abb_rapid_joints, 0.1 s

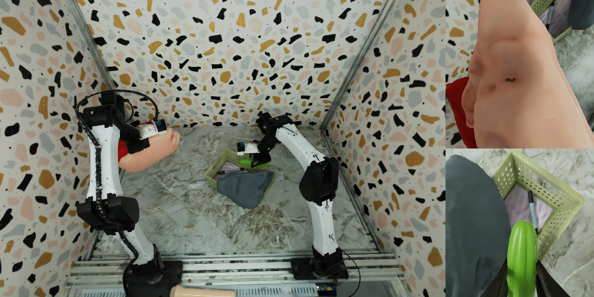R joints 20 129 125 -82 -24 -71, 398 -83 141, -7 40 -91, 100 6 -5, 35. L joints 11 102 126 -91 19 79, 371 324 309, 41 -25 -88, -88 -36 -31, 4. Camera -125 62 875, 64 -2 -77, -2 -100 0
T_ROB_R: MoveAbsJ [20.2,128.7,125.2,-81.9,-23.7,-71.3], vmax, fine, tool0;
T_ROB_R: g_MoveTo 35.0;
T_ROB_L: MoveAbsJ [11.3,102.3,125.5,-90.9,18.6,79.1], vmax, fine, tool0;
T_ROB_L: g_MoveTo 4.1;

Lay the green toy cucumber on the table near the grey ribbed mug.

T_ROB_R: MoveAbsJ [15.9,125.6,118.9,-77.2,-24.1,-66.5], vmax, fine, tool0;
T_ROB_R: g_MoveTo 0.0;
T_ROB_L: g_MoveTo 0.0;
